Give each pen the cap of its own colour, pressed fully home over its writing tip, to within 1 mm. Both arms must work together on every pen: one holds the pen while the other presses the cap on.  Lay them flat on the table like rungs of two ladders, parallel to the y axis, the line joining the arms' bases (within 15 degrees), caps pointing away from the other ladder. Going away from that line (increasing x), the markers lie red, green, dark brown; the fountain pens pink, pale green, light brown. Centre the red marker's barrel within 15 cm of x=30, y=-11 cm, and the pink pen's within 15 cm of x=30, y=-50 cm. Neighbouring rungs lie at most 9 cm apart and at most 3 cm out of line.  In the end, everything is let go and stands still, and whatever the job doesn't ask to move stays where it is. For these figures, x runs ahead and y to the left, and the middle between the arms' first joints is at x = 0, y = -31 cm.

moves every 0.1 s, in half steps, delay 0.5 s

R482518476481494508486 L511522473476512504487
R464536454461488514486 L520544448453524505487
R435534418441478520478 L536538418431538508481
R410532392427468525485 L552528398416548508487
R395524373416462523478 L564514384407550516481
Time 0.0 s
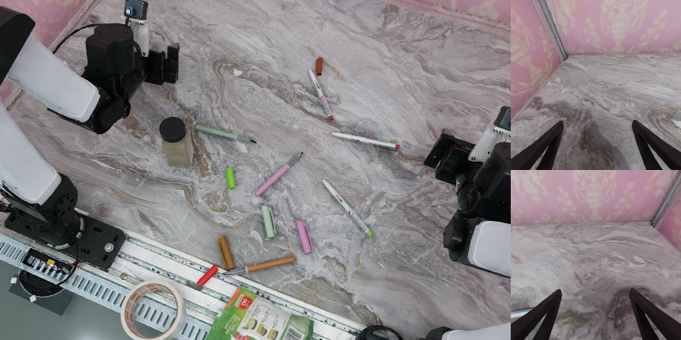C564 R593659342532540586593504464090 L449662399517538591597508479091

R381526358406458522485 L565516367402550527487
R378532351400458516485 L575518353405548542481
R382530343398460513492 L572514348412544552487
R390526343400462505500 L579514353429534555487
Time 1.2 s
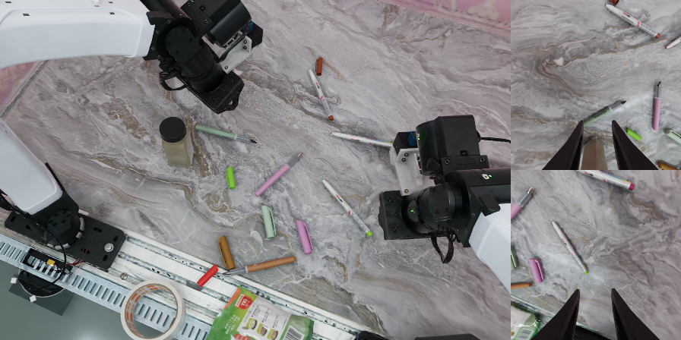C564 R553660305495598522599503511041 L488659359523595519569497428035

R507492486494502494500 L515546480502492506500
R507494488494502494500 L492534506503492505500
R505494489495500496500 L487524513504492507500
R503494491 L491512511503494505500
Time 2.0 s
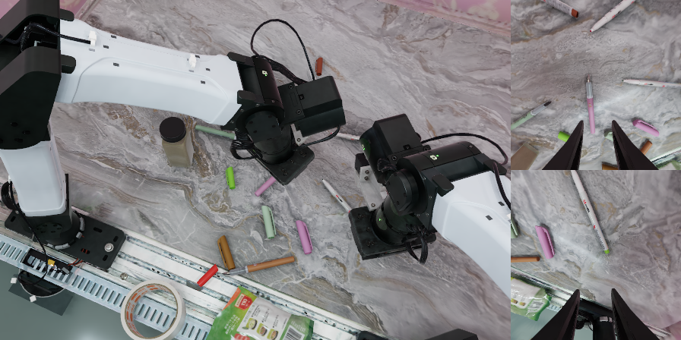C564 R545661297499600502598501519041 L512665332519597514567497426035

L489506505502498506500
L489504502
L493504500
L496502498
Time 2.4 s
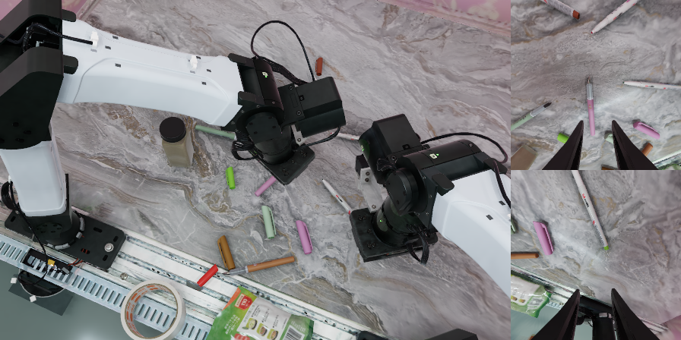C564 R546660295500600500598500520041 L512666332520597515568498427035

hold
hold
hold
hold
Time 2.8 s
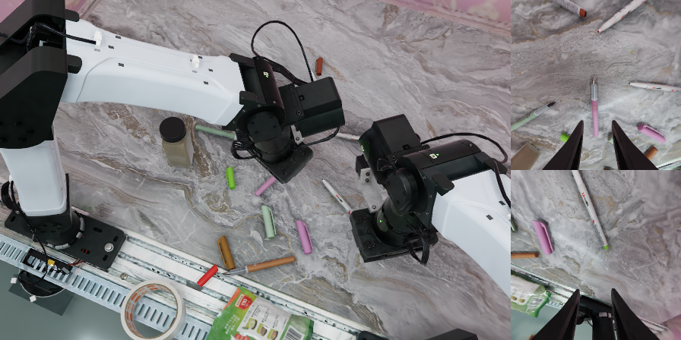C564 R546660295500600500598500520041 L511666333517597517569500428035

L496518498499498498500
L492534498499494498500
L493532500499494498500
L504530502
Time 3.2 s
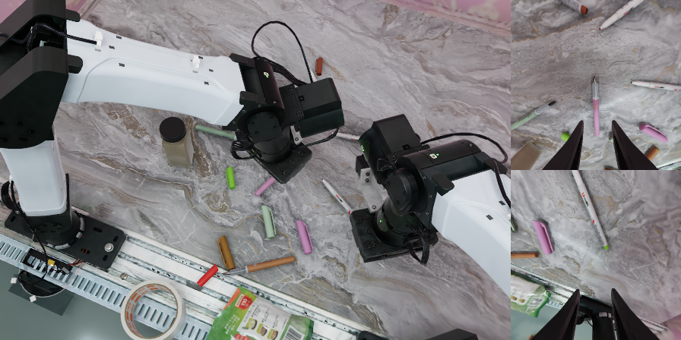C564 R546660295500600500598500520041 L510667333516597517569501428035

L514524503501498494500
L512526504501498494500
L511524502
L509520503501500494500
L511510502501500494500
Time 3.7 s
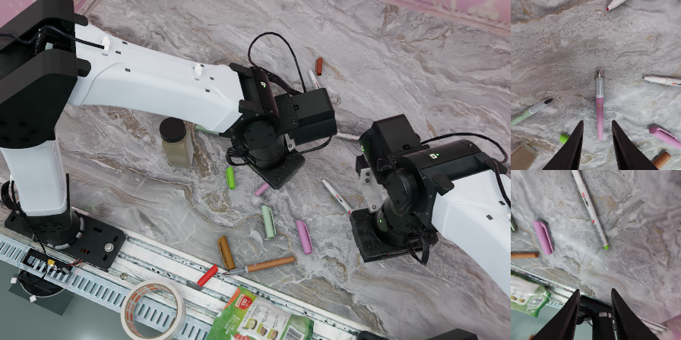C564 R546660295500600500598500520041 L508671333514598516570502429035

L511510502501500494500
L509512503
L508516502
L506514501
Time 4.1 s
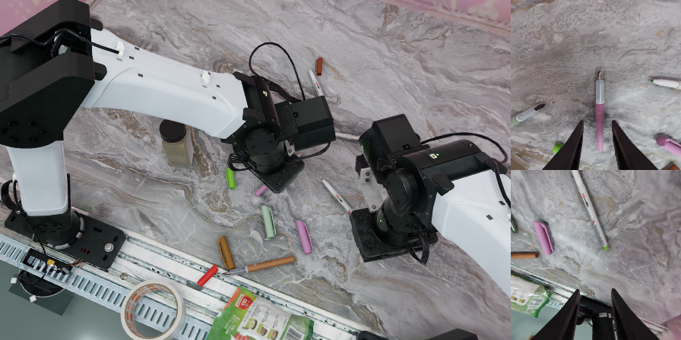C564 R546660295500600500598500520041 L508676333514598516571502429035

L506512501
L503512501
L500512500
L500512500
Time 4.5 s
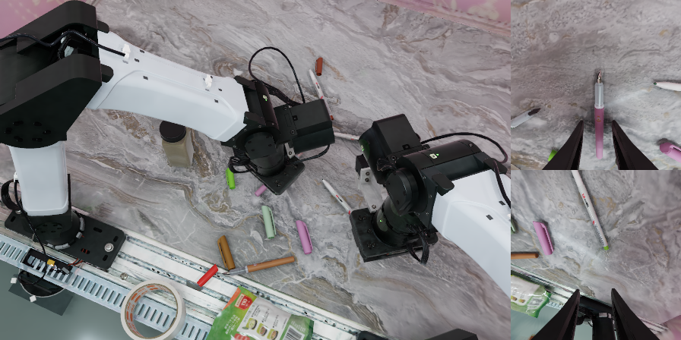C564 R546660295500600500598500520041 L508678333515598516571501429035

L500512500
L497512499
L497510499
L497510499
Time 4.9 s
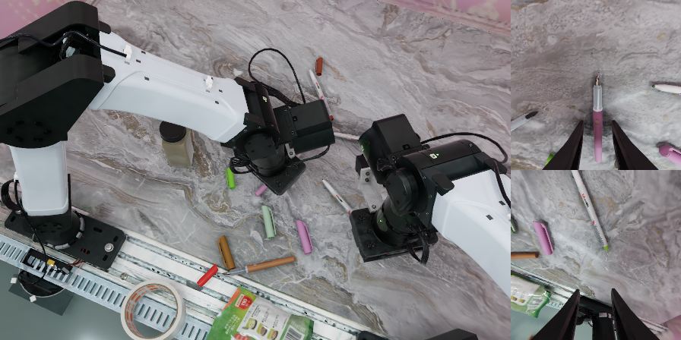C564 R546660295500600500598500520041 L509678333516597517571500429035

L494510499
L494510499
L494508499499500503482
L494504499499500503482
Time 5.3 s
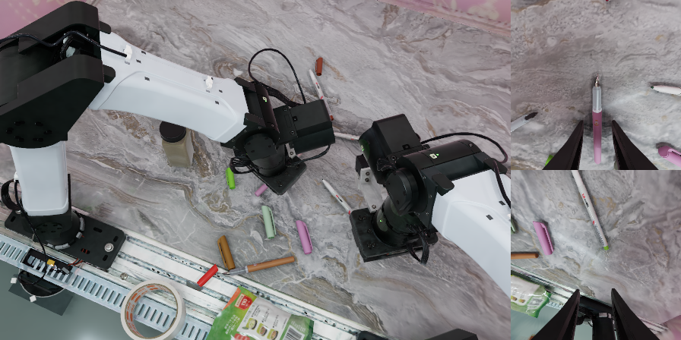C564 R546660295500600500598500520041 L510678333517597517571500429035

L493504497499500503473
L492504496498500504482
L492504496498500504491
L492504496498500504491
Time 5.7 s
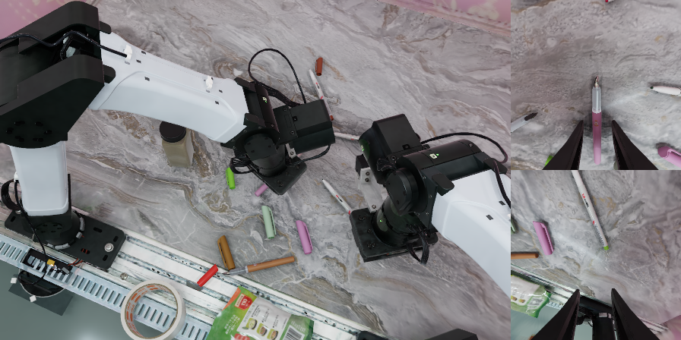C564 R546660295500600500598500520041 L510678333517597517571500429031

L492490496498500504491
L492476496
L494450494
L495424496
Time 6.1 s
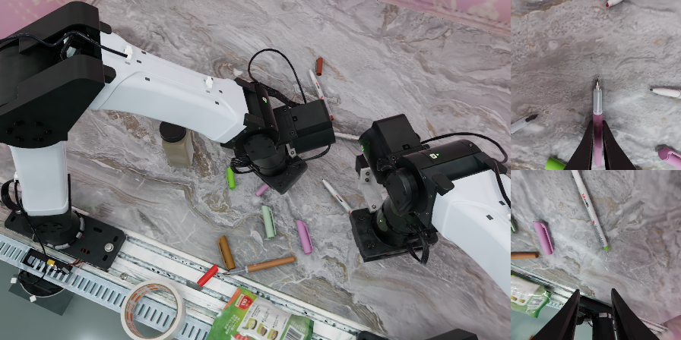C564 R546660295500600500598500520041 L510678334518597518571500429010

L507396488482494481491
L523370484465486456491
L518366488450480430491
L511380491440476415491
R486492512506504498500 L491416489441480416491
R473484525513508498500 L496428491447484418491
R428480554530508502500 L503440493464492432491
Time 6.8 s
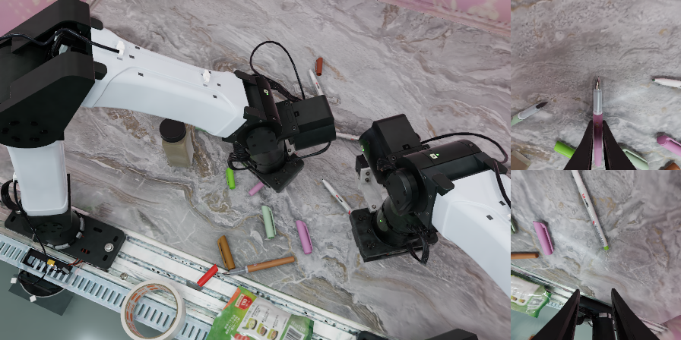C564 R546660295500600500598500520041 L508673333515598514572499431010

R394482576542506505500 L508446497478494445491
R372502579544502511500 L521446498489502459491
R371524580542504515500 L526446499496504469491
R423548550526506509500 L530446502502506474491
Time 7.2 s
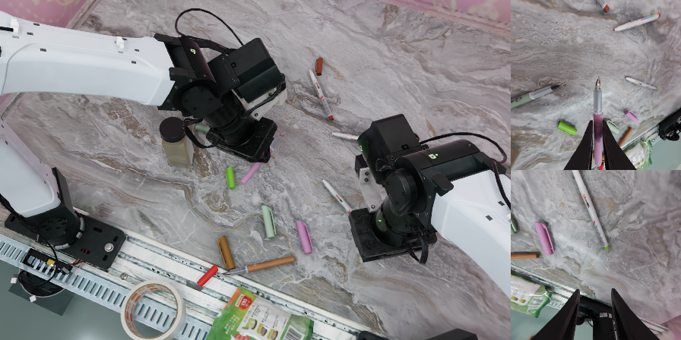C564 R544660296500600501598500520041 L502663334543590495577460450010

R468564524511506502500 L527450501504504478491
R501552509502506496500 L524452500504504481491
R507534507501504494500 L522454500504504481491
R505518511503504498500 L520458501503504483491
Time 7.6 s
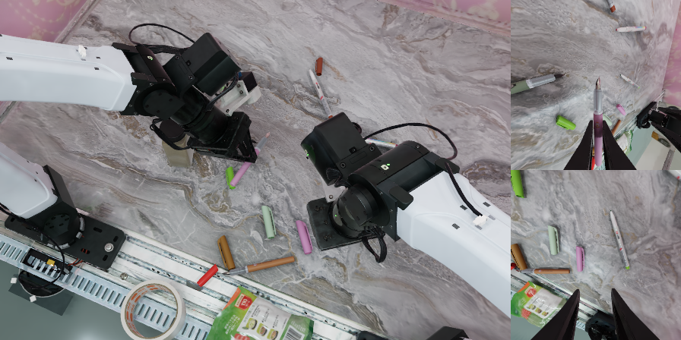C564 R528658303495598518597500525041 L498663334558580487572442462010

R507514507503504498500 L516470502504504488491
R509514503501504494500 L511482502503502493491
R510514501501504494500 L508488504
R508512502 L505490504
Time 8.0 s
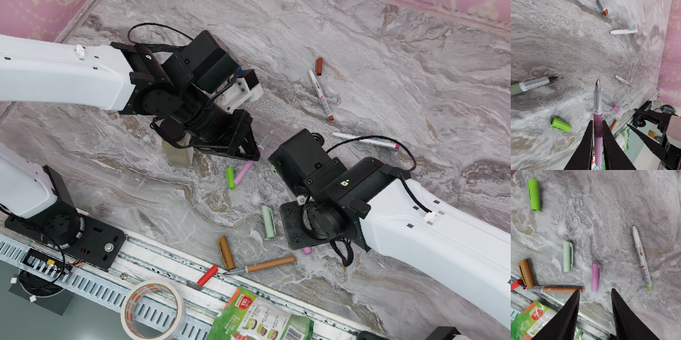C564 R520664306493597523597501525041 L499661333561578486569439462010

R507512500 L504494502
R503508501
R501502502
hold
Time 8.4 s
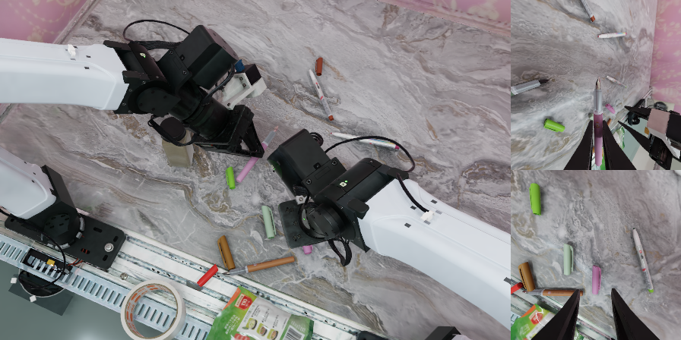C564 R520665307492597525597501525041 L501657333565574486565435461010

hold
hold
R496516501500502500500
R493532500500506500500
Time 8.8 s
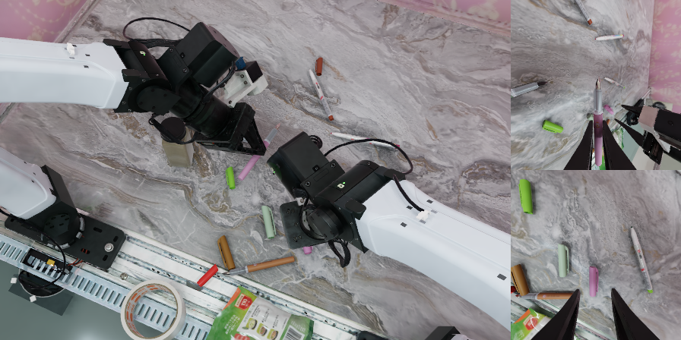C564 R521666307495597525597500523041 L502656334566574486565435461010

R494532502
R496530501
R491524504
R492524503
R494524502
R494520502
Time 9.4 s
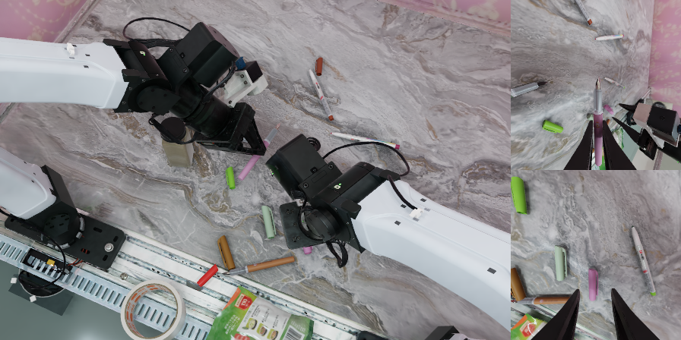C564 R521669307496597524598499521041 L502656334566574486565435461010

R494516502
R494516502
R494518502
R496516501
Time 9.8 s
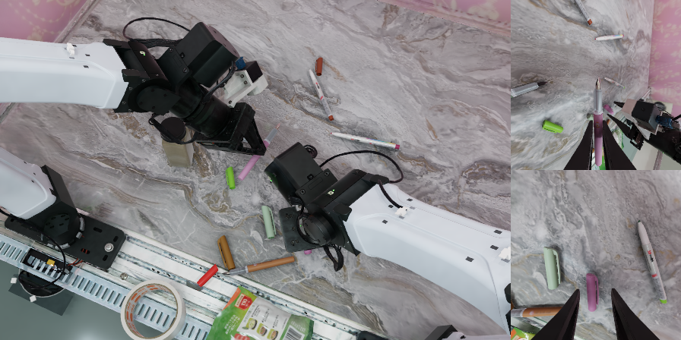C564 R521673307496597524598499519041 L502656334566574487565435461010

R494510499
R498508497
R500508493
R500508493
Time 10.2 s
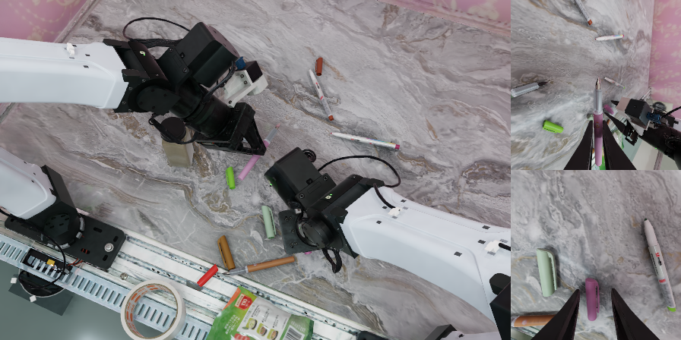C564 R521677307496597525598499519041 L502656334566574487565435460010

R502508492
R502508492
R502508492
R502508492
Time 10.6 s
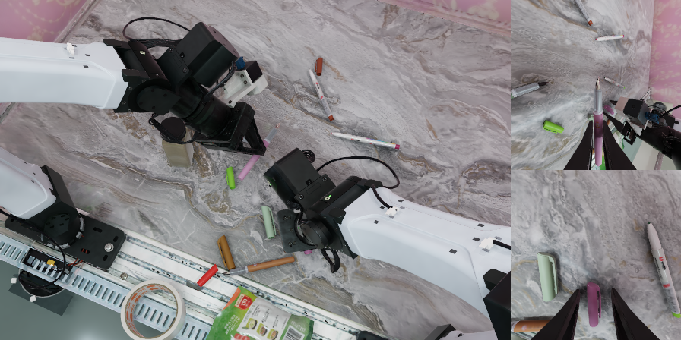C564 R520677308495596526598500519041 L501656334566574487565435460010

R502506492496498498480
R502504492496498498480
R506504491496498498469
R509502492495500496479
R509504492495500496486
R509504492495500496486
R509490492495500496486
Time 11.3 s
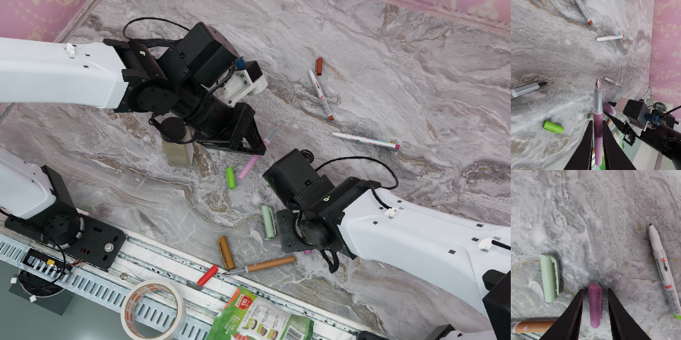C564 R520677308495596527598500520032 L501656334566574487565435460010

R509474492495500496490
R507448493
R503424498
R499406534506514516490
R500400568510528529490
R507414614515552548490
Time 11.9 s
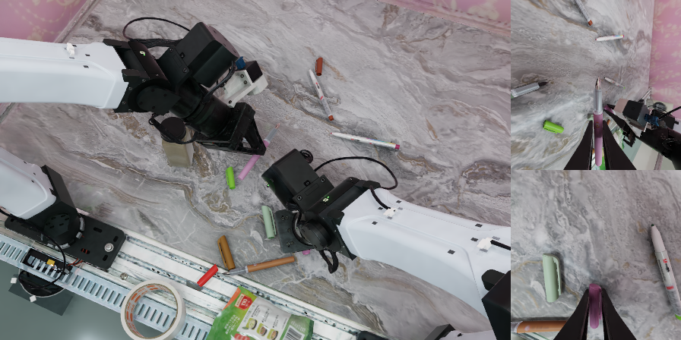C564 R520677308494596526598500520016 L501656334566574487565435460010

R511426645519568560490
R508436666522576569490 L498504489500512500491
R502442679525578573490 L494506480500522500491
R500442686529578575490 L504512481498534501491
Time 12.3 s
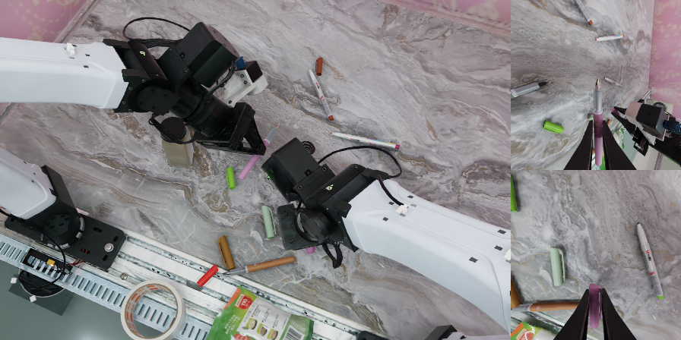C564 R521670308495597524598500518016 L501656334566574487565435460010

R500434690534576576490 L512520485496540501491
R500438676535570570490 L522522504494528502491
R500442661536564565490 L521520517493514504491
R481454594527538544490 L514514510492506503491
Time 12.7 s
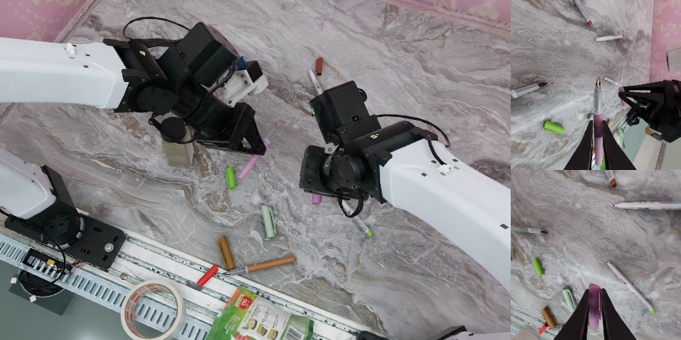C564 R527663328485593534596523481016 L502656334566574487564435458010

R465462538520516525490 L506510501492504503491
R467458515517504515490 L494514492491504504491
R475464510514500510490 L493516490491504504491
R486458514514500507490 L494516492491502504491
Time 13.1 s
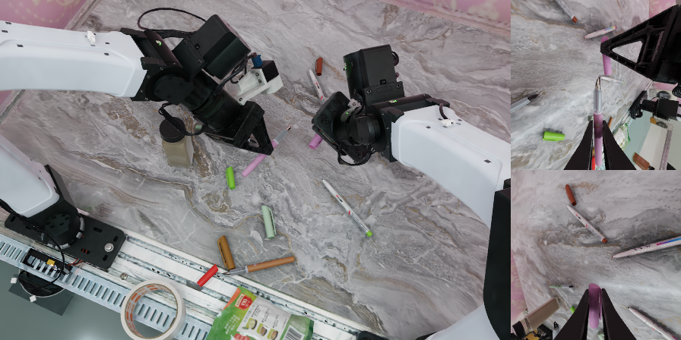C564 R531662351476583550570550450016 L505657335564574479557436449010

R493454522516500506490 L494516492491502504491
R492454520518500505490 L494514492492502506491
R492454520518500505490 L496510493495500503491
R493456519515500504490 L498504497
